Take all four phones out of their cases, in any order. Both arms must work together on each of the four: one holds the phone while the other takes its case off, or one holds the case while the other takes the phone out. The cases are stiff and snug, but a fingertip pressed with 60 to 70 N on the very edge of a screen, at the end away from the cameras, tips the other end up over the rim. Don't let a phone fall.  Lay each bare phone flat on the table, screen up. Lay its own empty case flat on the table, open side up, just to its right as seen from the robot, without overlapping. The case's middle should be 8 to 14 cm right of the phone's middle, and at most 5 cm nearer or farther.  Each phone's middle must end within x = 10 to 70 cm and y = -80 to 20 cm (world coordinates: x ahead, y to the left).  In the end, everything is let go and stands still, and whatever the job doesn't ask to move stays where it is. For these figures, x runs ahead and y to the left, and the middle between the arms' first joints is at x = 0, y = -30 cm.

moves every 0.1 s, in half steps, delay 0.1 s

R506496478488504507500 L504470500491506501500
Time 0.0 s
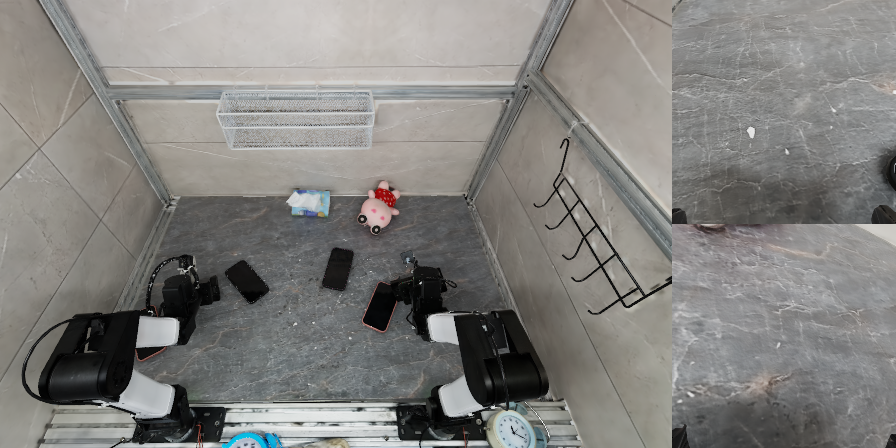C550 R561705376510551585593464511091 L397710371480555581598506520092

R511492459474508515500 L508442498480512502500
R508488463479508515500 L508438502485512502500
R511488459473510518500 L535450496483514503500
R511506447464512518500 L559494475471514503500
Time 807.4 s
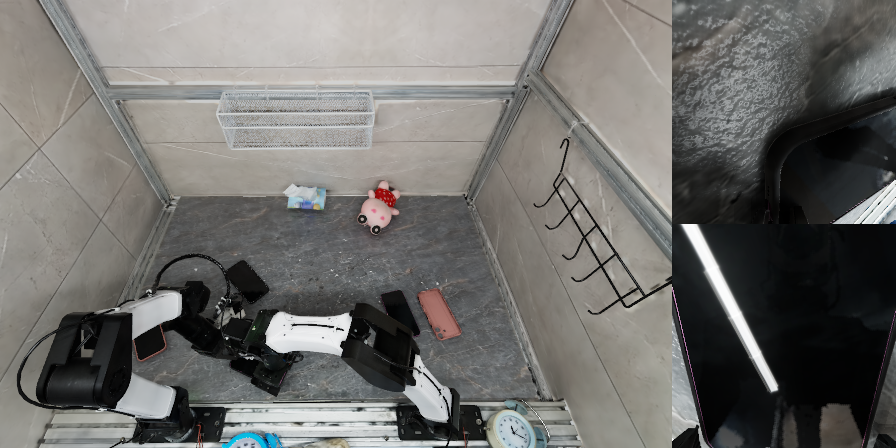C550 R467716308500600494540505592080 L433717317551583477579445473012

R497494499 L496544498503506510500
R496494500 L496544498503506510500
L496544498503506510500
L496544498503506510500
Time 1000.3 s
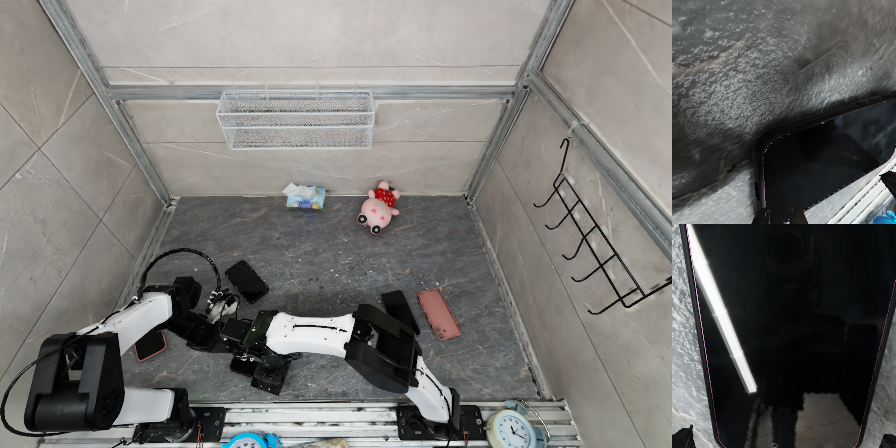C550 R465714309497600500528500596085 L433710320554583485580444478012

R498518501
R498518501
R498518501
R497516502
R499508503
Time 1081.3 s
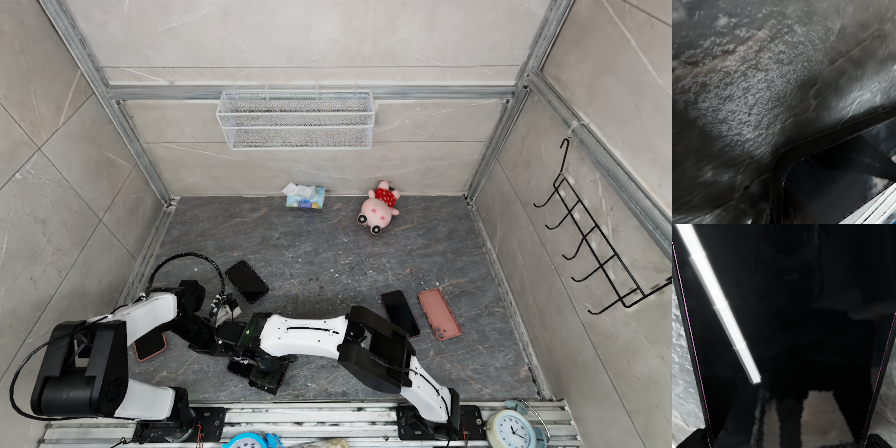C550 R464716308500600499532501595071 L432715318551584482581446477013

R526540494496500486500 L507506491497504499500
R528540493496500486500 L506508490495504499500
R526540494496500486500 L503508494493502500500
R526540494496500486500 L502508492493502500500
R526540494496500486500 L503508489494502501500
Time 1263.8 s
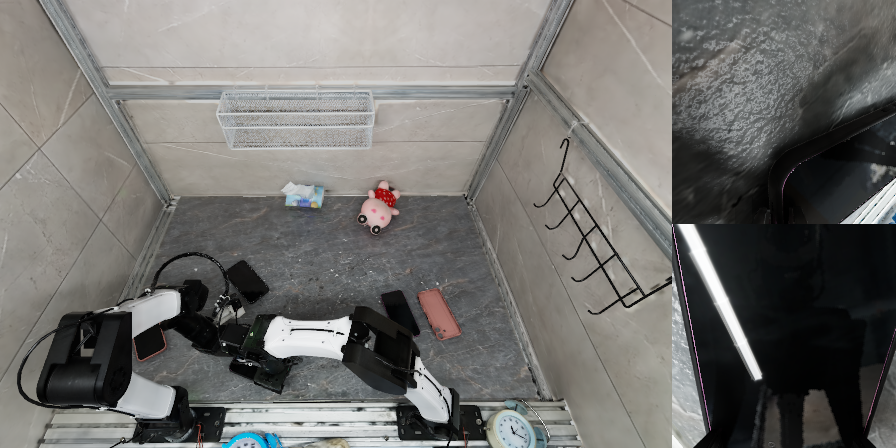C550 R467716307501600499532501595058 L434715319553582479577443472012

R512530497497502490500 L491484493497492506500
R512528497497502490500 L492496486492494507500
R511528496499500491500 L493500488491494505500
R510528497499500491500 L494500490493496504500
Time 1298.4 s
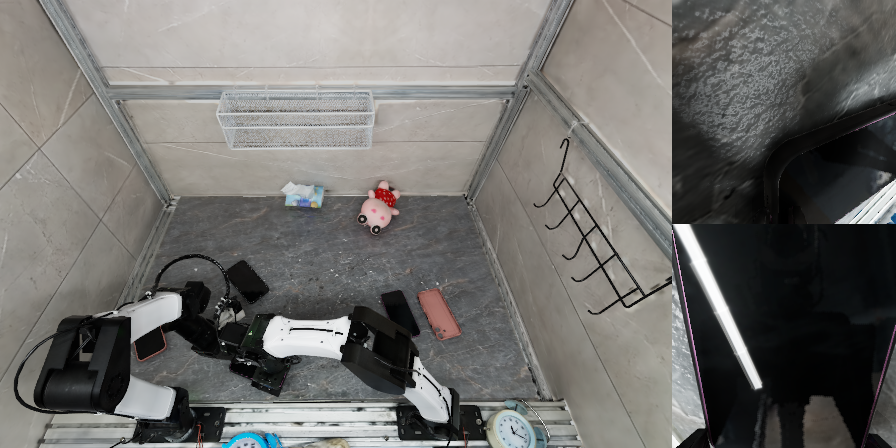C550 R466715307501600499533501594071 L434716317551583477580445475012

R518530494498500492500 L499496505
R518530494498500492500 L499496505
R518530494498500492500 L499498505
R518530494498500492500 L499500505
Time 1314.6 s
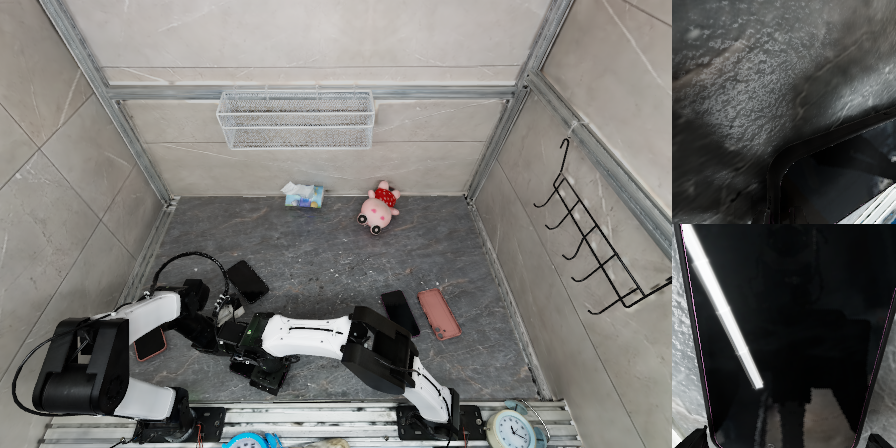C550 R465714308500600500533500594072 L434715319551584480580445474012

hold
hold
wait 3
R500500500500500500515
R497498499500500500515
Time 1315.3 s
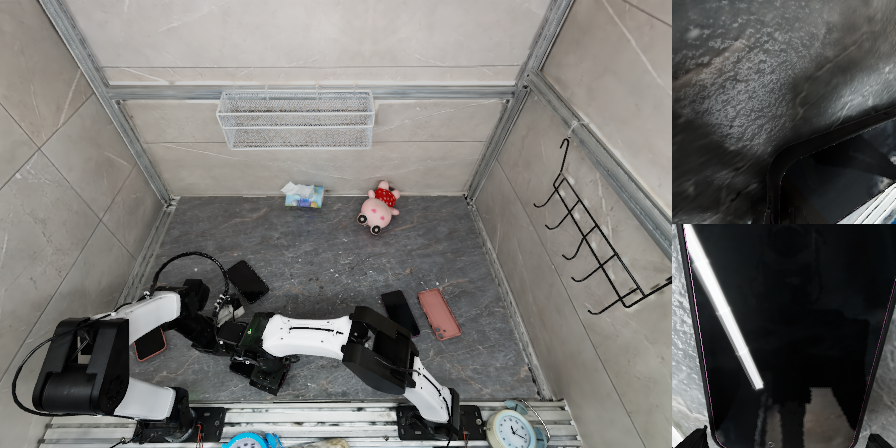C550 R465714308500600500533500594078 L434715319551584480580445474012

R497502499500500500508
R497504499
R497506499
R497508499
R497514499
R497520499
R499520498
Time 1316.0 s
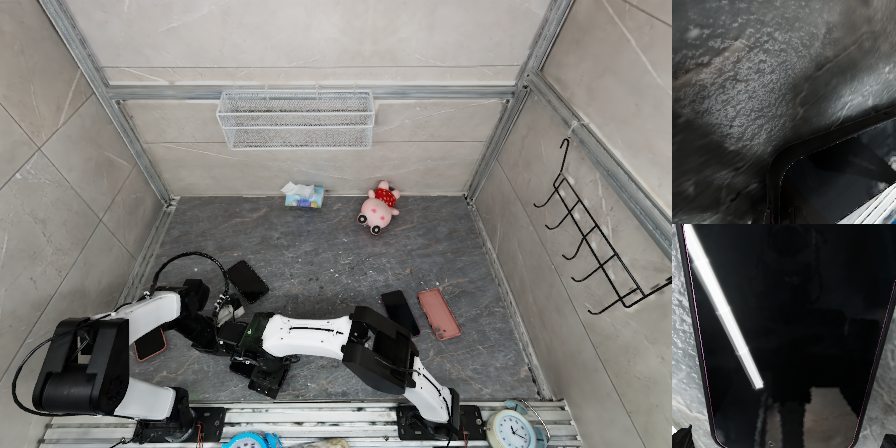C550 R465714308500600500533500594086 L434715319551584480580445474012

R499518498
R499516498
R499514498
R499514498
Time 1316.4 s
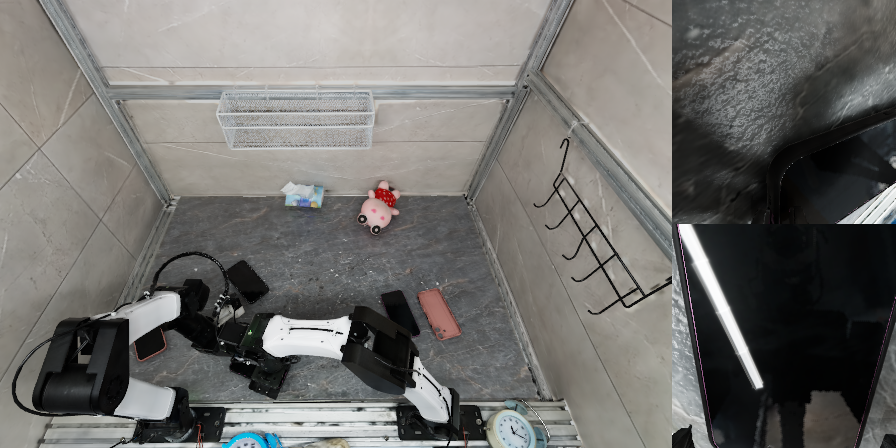C550 R465715308500600500533500594086 L434715319551584480580445474012

R499514498
R499512498
R500512500
R500510500
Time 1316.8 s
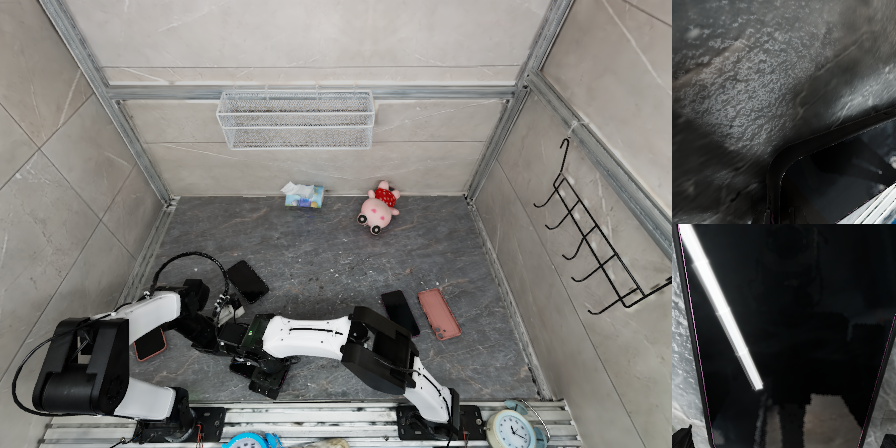C550 R465715307500600500533500595086 L434715319551584480580445474012

R502510499
R502510499
R503510501
R502508499
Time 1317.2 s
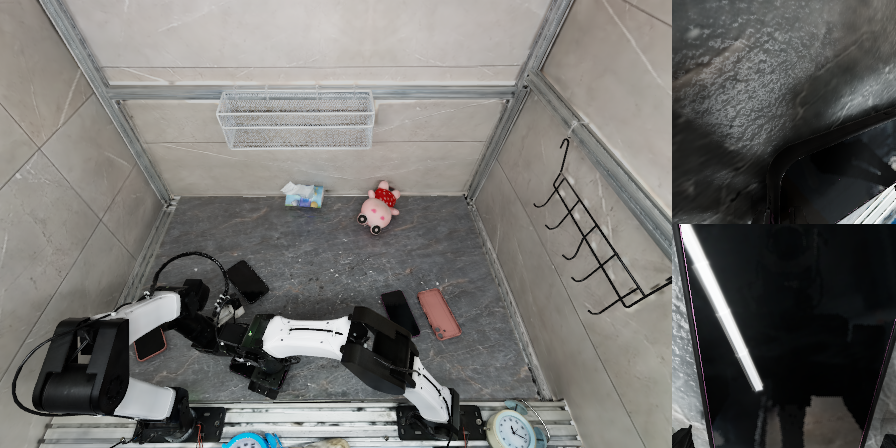C550 R465716307500600500533500595086 L434715319551584480580445475012

R502504499
hold
hold
hold
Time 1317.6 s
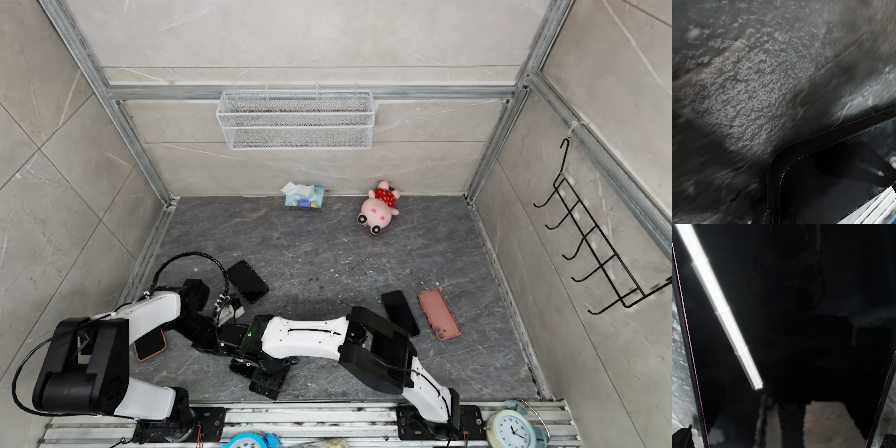C550 R465716307500600500533500595086 L434715319551584480580445475012

R500498500500500500486
R500498500500500500486
R500498500498500501492
hold
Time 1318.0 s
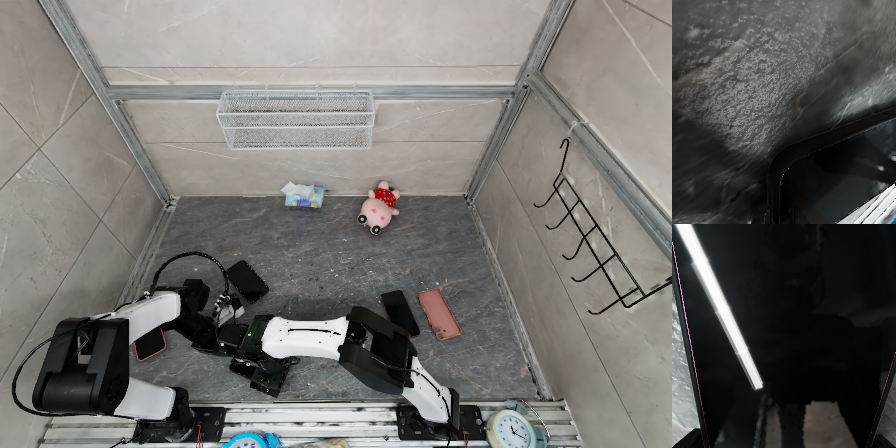C550 R465716307500600500533500595074 L434715319551584480580445475012

hold
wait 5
R500500500500500500511
R500500500500500500511
R500500500500500500507
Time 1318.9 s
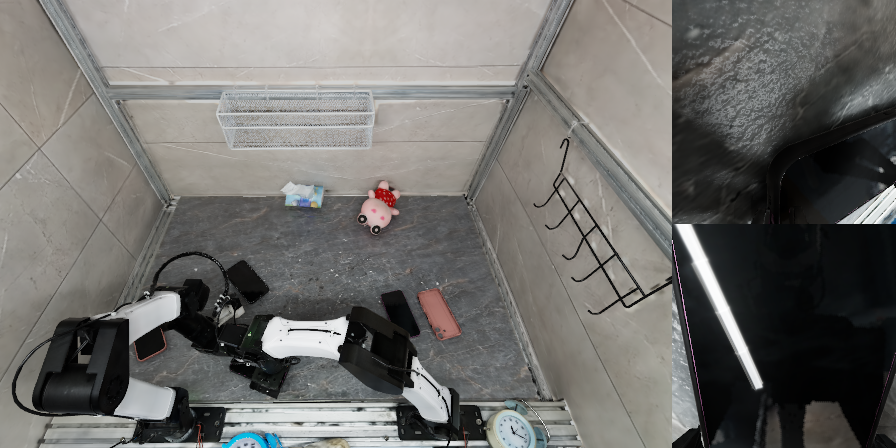C550 R465716307500600500533500595084 L434715319551584480580445475012

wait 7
R500492500
R500486500
R498484501
R497480502
R494482501
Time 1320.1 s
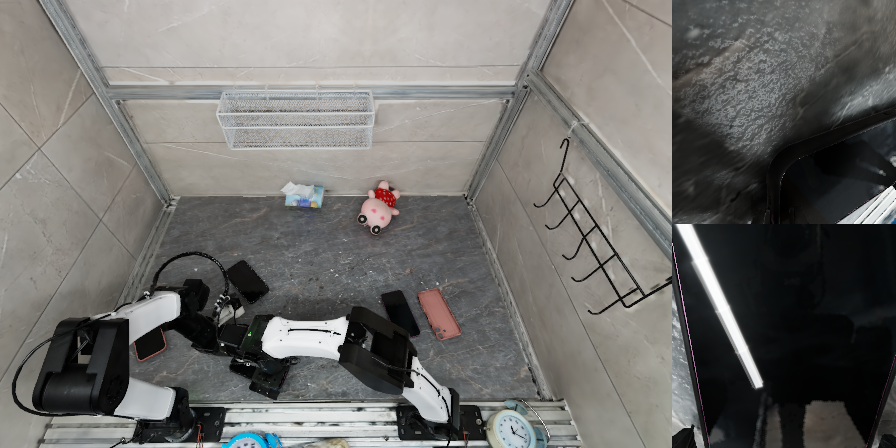C550 R466716307501600499533500595084 L434715319551584480580445475012

R494482501
R494484501
R494484501
R494484501
R492484502
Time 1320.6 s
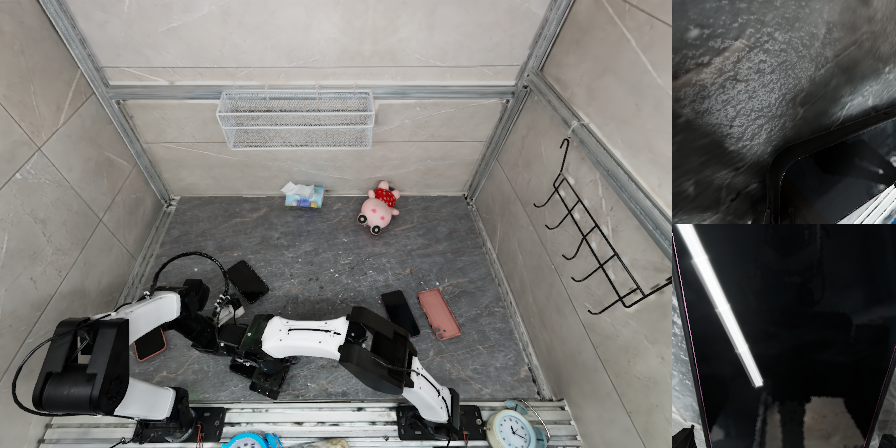C550 R466716307501600499533500595084 L434715319551584480580445475012

R495486503
R497490502
R500494500
R500494500
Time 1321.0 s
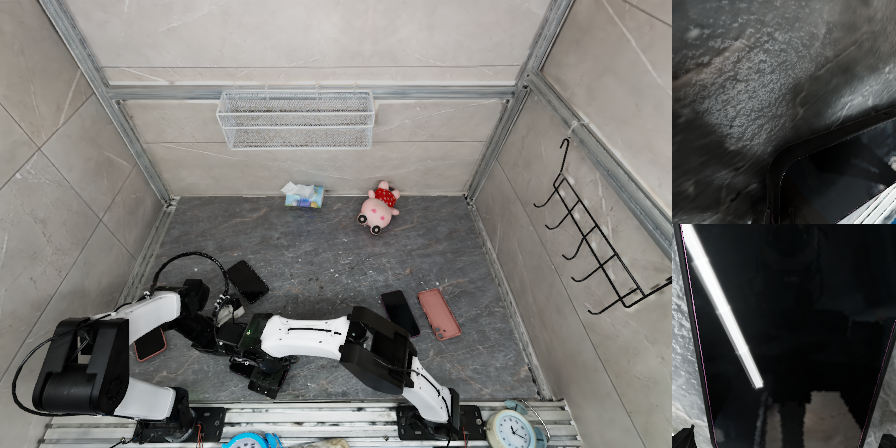C550 R465715307501600499533500595084 L434715319551584480580445475012

R498494501
R498494501
hold
hold
R500500500500500500487
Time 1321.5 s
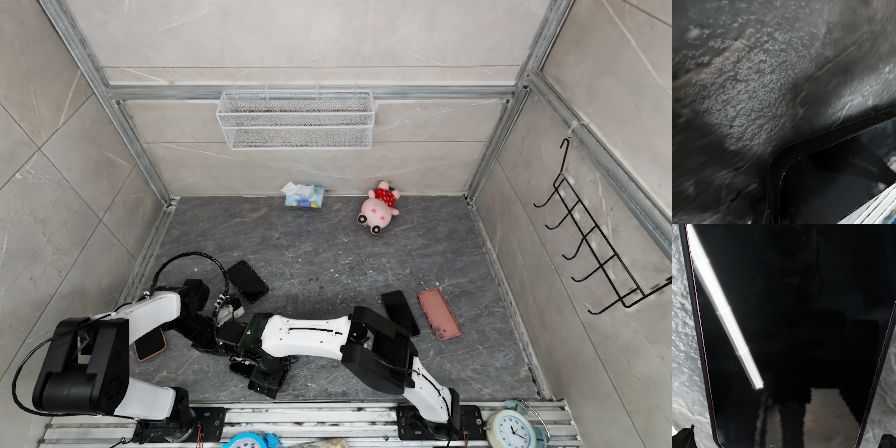C550 R465714307500600500533500595084 L434715319551584480580445475012

R500500500500500500487
R500500500500500500492
hold
hold
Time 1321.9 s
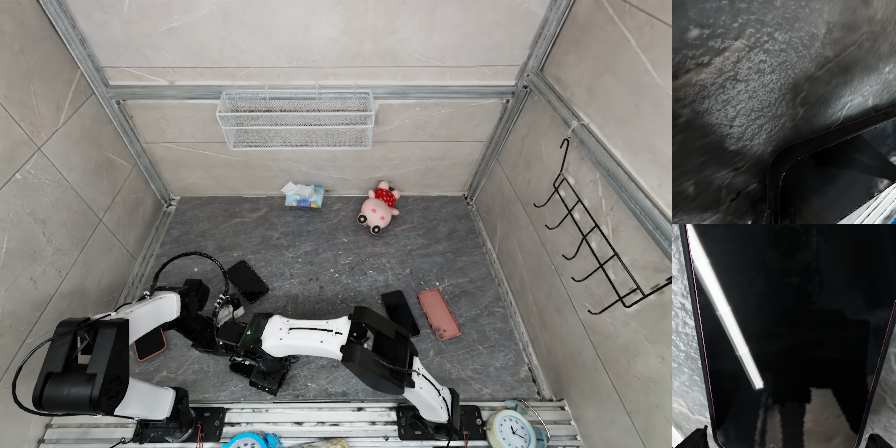C550 R465714307500600500533500595072 L434715319551584480580445475012

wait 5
R500504500
R500506500
R500510500
R500512500
R503518498499500498500
R508524498500500496500
R512528497499500494500
R514532496498500492500
R517536497497500490500
R518540494498500489500
R518540494498500489500
R516538495498500489500
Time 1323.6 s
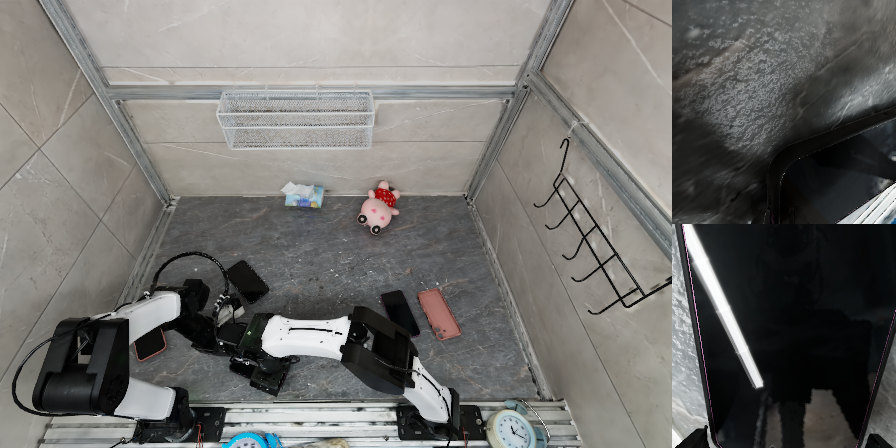C550 R466715307501600499533500595072 L434715319551584480580445475012

R515536498497500490500
R512536497497500490500
R512536497497500490500
R511536496498500492500
R512534497498500492500
R512532497498500492500
R512532497498500492500
R511532496498500492500
R511530496498500492500 L501502497498500501500
R511530496498500492500 L503506494496500500500
R512532497498500492500 L503508494494500501500
R512530497498500492500 L502510492493502500500
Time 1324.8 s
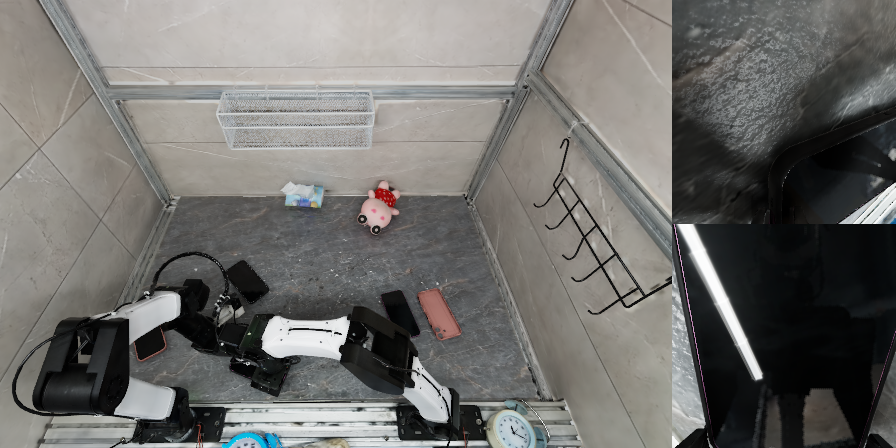C550 R466715307501600499533500595072 L434716319551584479580445476012

R512530497498500492500 L503510489493502500500
R511530496498500492500 L504510486493504500500
R511532496498500492500 L506512478491504501500
R512530497498500492500 L505514469488504500500
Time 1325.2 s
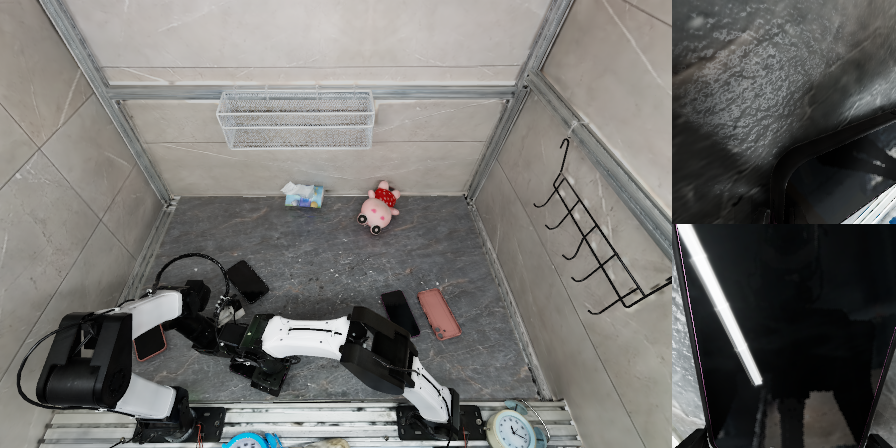C550 R466715307501600499533500595072 L434717318551583478580445477012

R512530497498500492500 L504516472491504501500
R512530497498500492500 L504518475492504502500
R511530496498500492500 L505526476495506503500
R511530496498500492500 L504532479497508502500
R511530496498500492500 L504538479498508504500
R512530497498500492500 L503544482500508504500
R512532497498500492500 L503548482501510506500
R512530497498500492500 L504554484503510505500
R512530497498500492500 L504554486504512507500
R512530497498500492500 L504550491506512506500
R511530496498500492500 L504550491509510507500
R511530496498500492500 L504550491509510507500
R511530496498500492500 L502550492509510507500
R512532497498500492500 L502550492506512506500
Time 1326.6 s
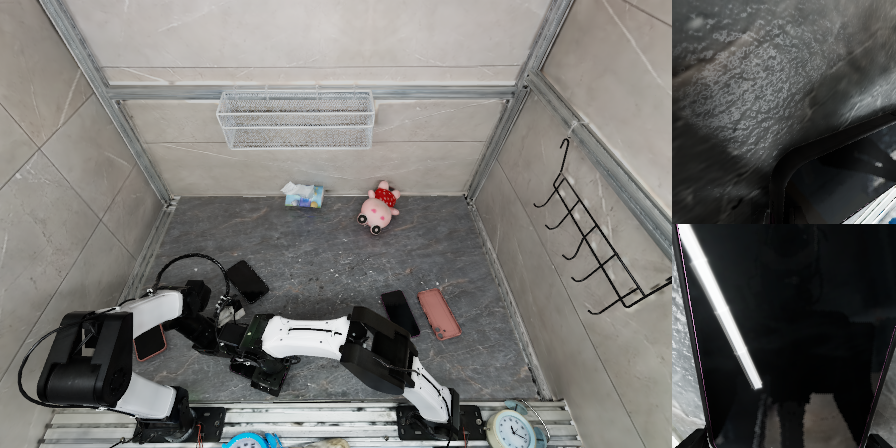C550 R466715307501600499533500595072 L434717318551583478580444477012

R512530497498500492500 L502550492506510506500
R512530497498500492500 L502550492506512506500
R512530497498500492500 L502550492507512508500
R511532496498500492500 L502550492507512508500
R511530496498500492500 L502550492507510508488
R511530496498500492500 L502550492507510508488
R512532497498500492500 L498552485505512509492
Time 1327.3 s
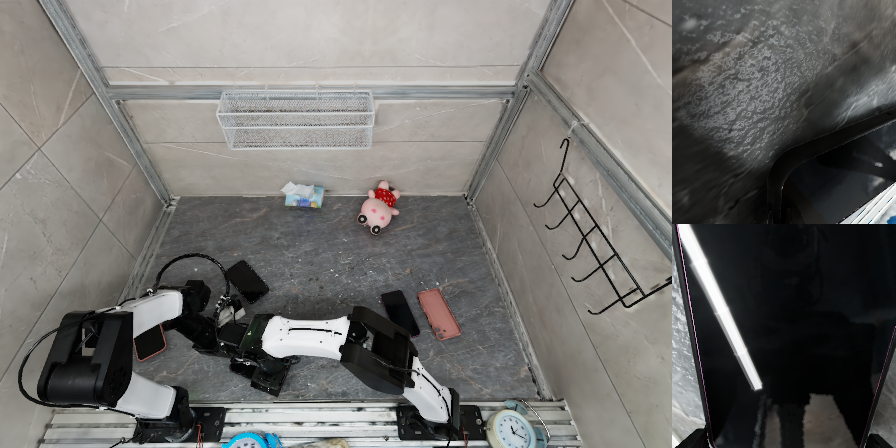C550 R466715307501600499533501594072 L434716318552583477579444476004

R512532497498500492500 L501554481502510508500
R512532497498500492500 L501548490507508508500
R512532497498500492500 L500548488505508509500
R512532497498500492500 L500548488504508507498
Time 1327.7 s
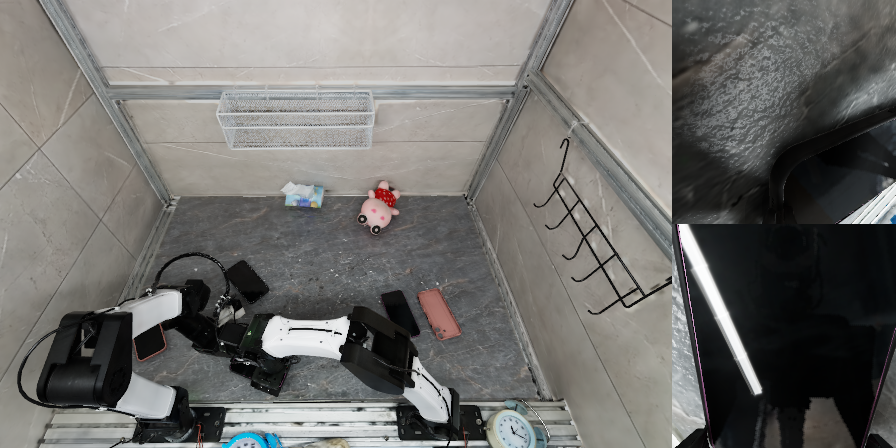C550 R466715307501600499533501594072 L434716318551583478579444475003

R512532497498500492500 L500548488502508508498
R511532496498500492500 L500548488504508507499
R511532496498500492500 L501548490504506507499
R512532497498500492500 L501548490504506507499
R512532497498500492500 L501548490504506507499
R512532497498500492500 L503548489504506507499
R511532496498500492500 L503548489504506507499
R511532496499500491500 L503548489504506507514
R511532496498500492500 L503548489504506507510
R512532497498500492500 L503546489504506507507
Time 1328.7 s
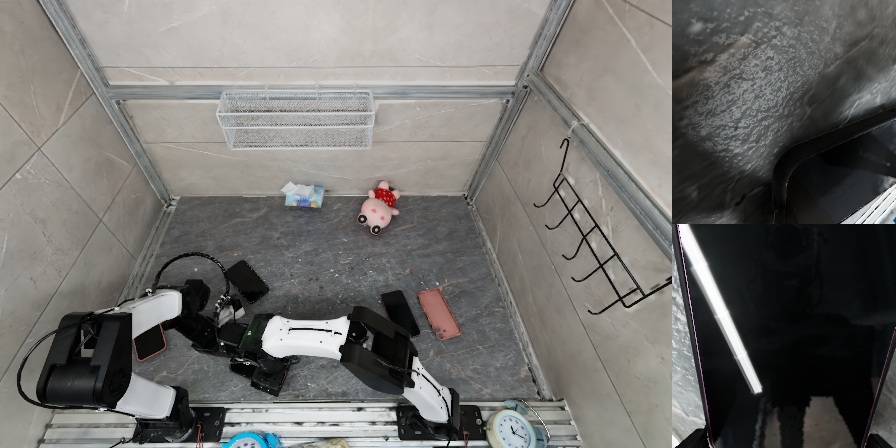C550 R466715307501600499533501594072 L433717319549584478581446475012

R512532497498500492500 L508544486502508503500
R512532497498500492500 L508544486502508503500
R512532497499500491500 L508544486502508503500
R512532497498500492500 L508544486504508502500
R512532497498500492500 L508544486504508502500
R512532497498500492500 L508544486504508502500
R512532497499500491500 L508544486502508503500
R512532497499500491500 L508544486502508503500
R512532497498500492500 L508544486504508502500
R512532497498500492500 L508544486504508502500
R512532497498500492500 L508544486504508502500
R512532497498500492500 L503516494501504502500
R512532497499500491500 L497490499500500500500
R512532497498500492500 L499486498502496499500
R512532497498500492500 L504480502505494497500
R512532497498500492500 L505482501505496497500
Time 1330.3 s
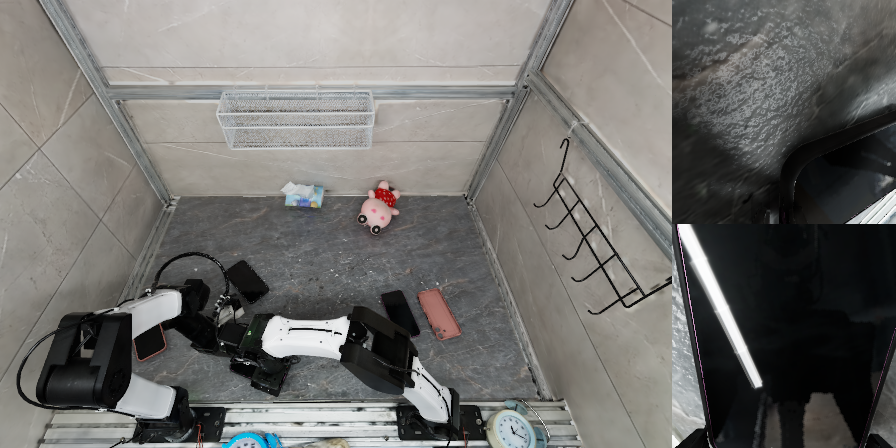C550 R466715307501600499533501594072 L433716319549584479581447475012

R512530497499500491500 L504486500
R512530497499500491500 L503494498
R512530497498500492500 L503494498
R512530497498500492500 L503496498
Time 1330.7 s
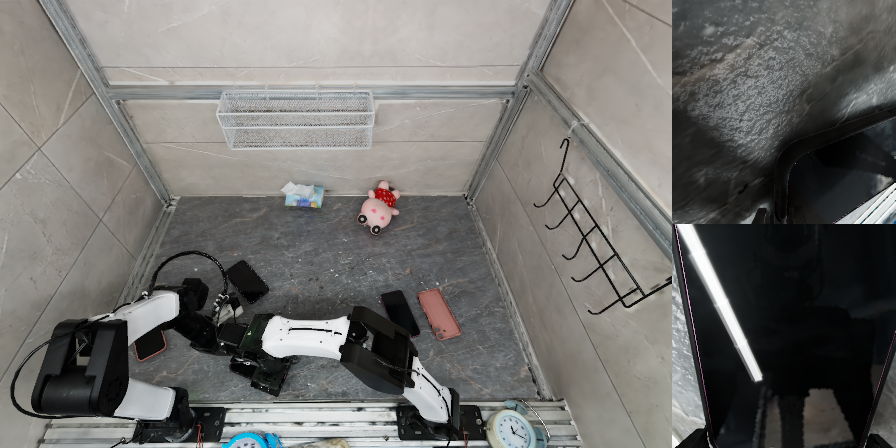C550 R466715307501600499533501594072 L433715319550585481581447475012

R512530497498500492500 L504494500
R512532497498500492500 L504496500
R512530497498500492500 L504496500
R512530497498500492500 L502498499
R511530496498500492500
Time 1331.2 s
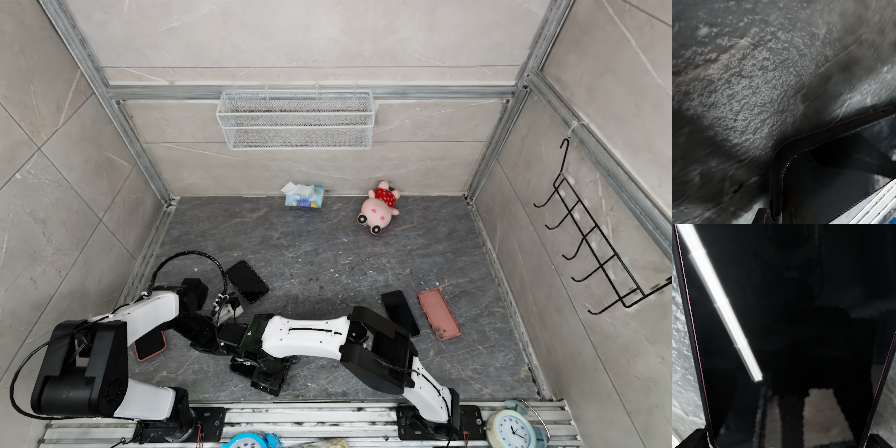C550 R466715307501600499533501594072 L433714319551584481580446475012

R511530496498500492500
R512532497498500492500 L501506497
R512530497498500492500 L502510496
R512530497499500491500 L502510496
R511532496499500491500 L502510496
R512530497498500492500 L502510496
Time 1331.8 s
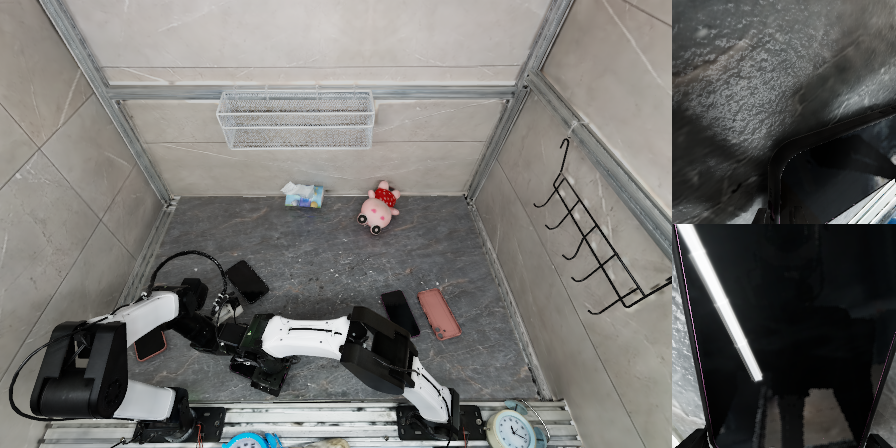C550 R466715307501600499533501594072 L433714319551584481580446476012

R512530497498500492500 L502510496
R512530497498500492500 L501508497
R512530497498500492500 L500506500
R512530497498500492500
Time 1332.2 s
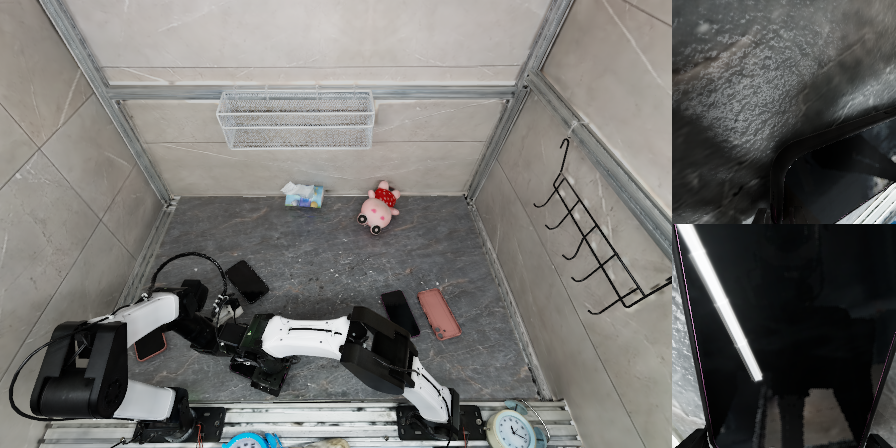C550 R466715307501600499533501594072 L433715319551584482581446476012

R512530497498500492500
R512530497499500491500
R512530497499500491500
R512530497498500492500
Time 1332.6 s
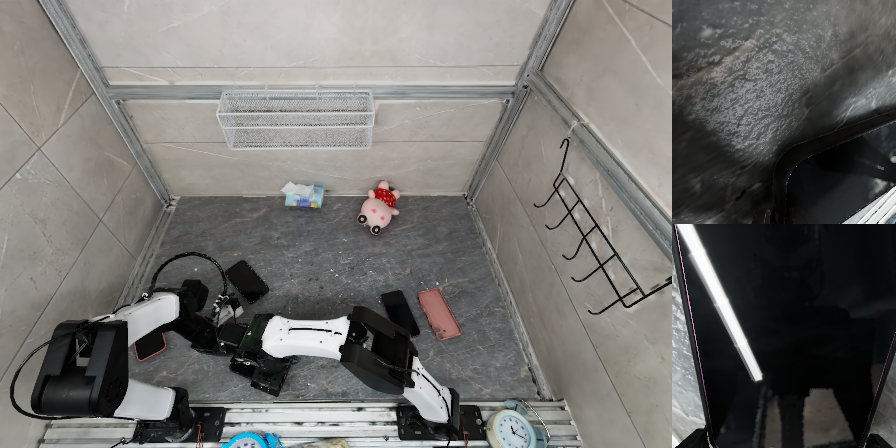C550 R466715307501600499533501594072 L433716319551584482581446476012

R512530497498500492500
R512530497498500492500 L506502494497504499500
R512530497498500492500 L510504489496508500500
R512530497499500491500 L507506489494508501500
R512530497499500491500 L505506493494504501500
R512530497498500492500 L501506490493502500500
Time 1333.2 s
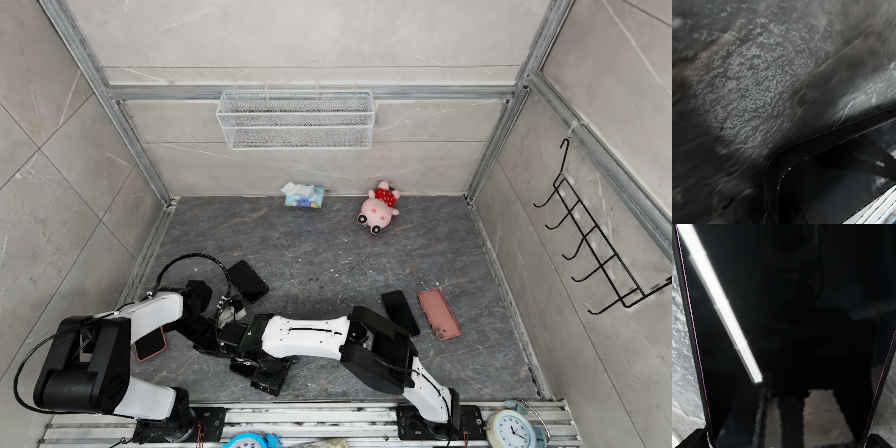C550 R466715307501600499533501594072 L435717318550584478580446474012

R512530497498500492500 L502506487493502500500
R512530497498500492500 L503510477488504500500
R512530497499500491500 L504514467487504501500
R512530497499500491500 L503516470488504500500
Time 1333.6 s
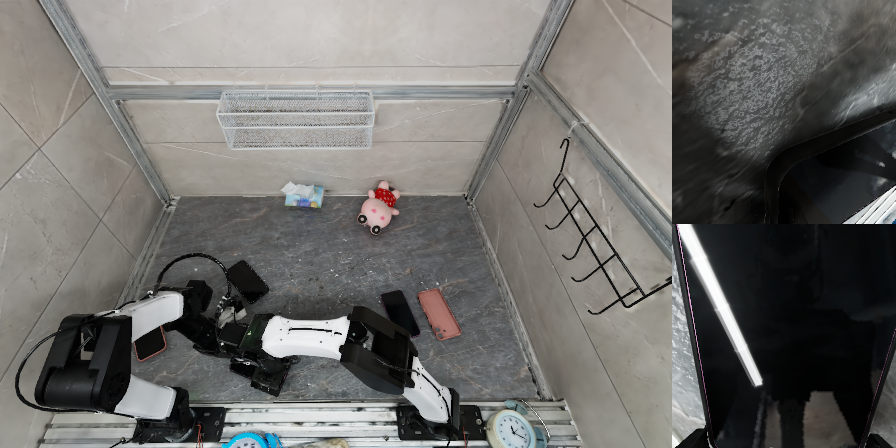C550 R466715307501600499533501594072 L435717318550584478580445475012

R512530497498500492500 L503518473491504501500
R512530497498500492500 L504526475492506502500
R512530497498500492500 L503532477495506503500
R512530497499500491500 L504536479497508502500
R512530497499500491500 L503540482498508504500
R512530497498500492500 L505544488502510503500
R512530497498500492500 L504548491505510504500
R512530497498500492500 L504548491505510504500
R512530497498500492500 L504548491505510504500
R512530497499500491500 L504546491505510504500
R512530497499500491500 L504546491505510504500
R512530497498500492500 L504546491505510504500
R512530497498500492500 L504546491505510504500
R512530497498500492500 L504546491505510504500
R512530497498500492500 L504546491505510504500
R512530497499500491500 L504546491505510504500
R512530497499500491500 L504544491505508504500
R512530497498500492500 L504540491505508504500
R512532497498500492500 L504540491505508504500
R512530497498500492500 L504540491505508504500
R512530497499500491500 L504540491505508504500
R512530497499500491500 L504540491505508504500
R512530497498500492500 L504540491504508502500
R512530497498500492500 L504540491504508502500
R512530497498500492500 L504540491504508502500
R512532497498500492500 L504540491504508502500
R512532497499500491500 L504540491504508502488
R512532497499500491500 L504540491502508503488
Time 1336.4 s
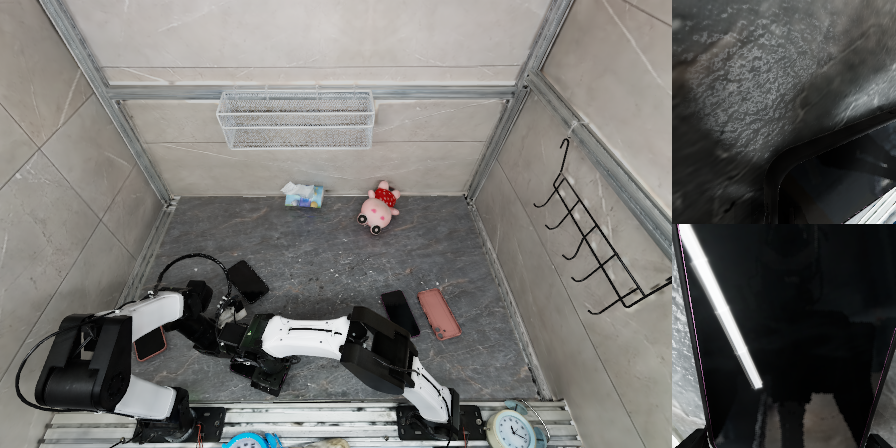C550 R466715307501600499533501594072 L435717318550584478580445474012

R512530497498500492500 L504540491502508503490
R512530497498500492500 L504540491502508503490
R512530497498500492500 L504540491502508503490
R512532497499500491500 L504540491502508503490
R512530497499500491500 L504540491502508503490
R512530497498500492500 L504540491502508503490
R512530497498500492500 L504540491502508503490
R512530497498500492500 L504540491502508503490
R512530497498500492500 L504540491502508503490
R512530497499500491500 L504540491502506503490
R512530497499500491500 L504540491502506503490
R512530497498500492500 L500500500500500500490
R512530497498500492500
R512530497498500492500 L500502496
R512532497499500491500 L499504494
R512532497499500491500 L497502495
R512532497498500492500 L497502495
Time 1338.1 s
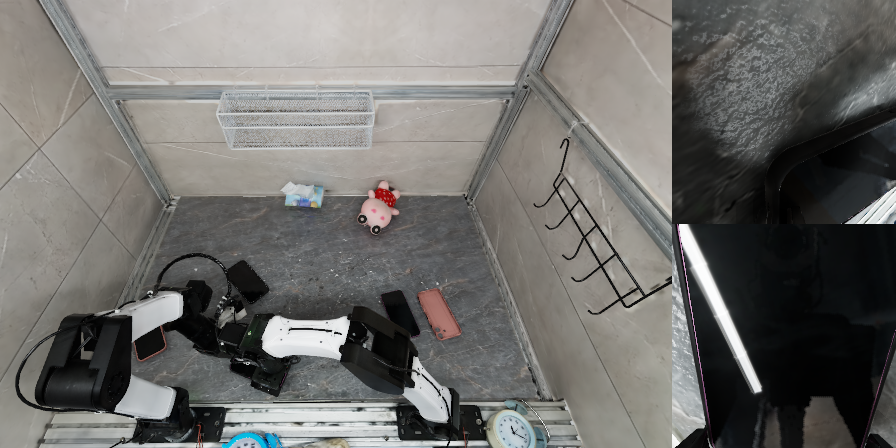C550 R466715307501600499533501594072 L434717318550584478579445474010

R512532497498500492500 L497500495
R512532497498500492500 L496500493498502501493
R512532497499500491500 L498502492
R512532497499500491500 L499502491
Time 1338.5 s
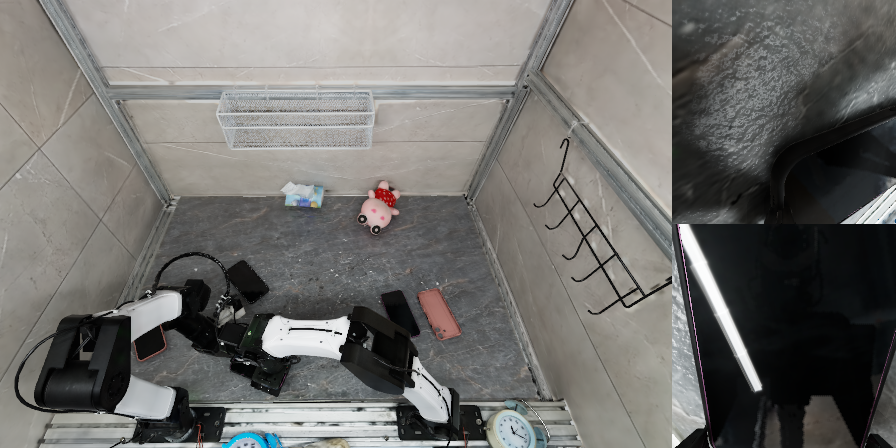C550 R466715307501600499533501594072 L434716318550584479580446473002

R512532497498500492500 L499502491
R512532497498500492500 L499502491496500500511
R512532497498500492500 L499502491496500500511
R512532497499500491500 L499502491496500500509
R512532497499500491500 L500500493
